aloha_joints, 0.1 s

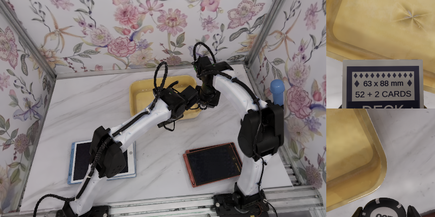R joints 15 110 99 -70 4 36, 386 -216 137, 15 -4 -99, -39 -92 -3, 39. L joints -54 134 131 -78 -26 -75, 345 -42 132, 44 16 -88, 38 -92 3, 61. Camera -84 -14 847, 55 -3 -84, -8 -100 -2
[-0.937, 2.344, 2.280, -1.363, -0.448, -1.314, 0.65, 0.263, 1.927, 1.721, -1.222, 0.067, 0.632, 0.41]

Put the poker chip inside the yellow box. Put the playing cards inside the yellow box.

[-0.867, 2.298, 2.222, -1.252, -0.421, -1.105, 0.54, 0.297, 2.037, 1.894, -1.220, 0.097, 0.560, 0.31]
